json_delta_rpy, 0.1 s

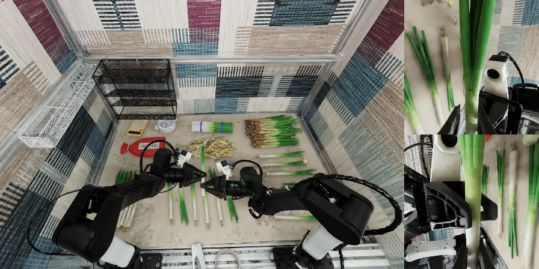R 238 38 123, 19 96 -19, -3 -19 -98, 13. L 284 48 119, 10 -93 -35, 1 -36 93, 22. Camera -45 51 798, 63 -1 -78, -4 -100 -1

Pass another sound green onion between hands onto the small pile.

{"right": {"position": {"x": 0.4, "y": -0.4, "z": -0.5}, "rotation": {"roll": -0.2, "pitch": 0.1, "yaw": -0.2}, "grip": 0.11}, "left": {"position": {"x": -0.4, "y": -0.3, "z": 0.2}, "rotation": {"roll": 0.0, "pitch": -0.1, "yaw": -0.3}, "grip": 0.12}}
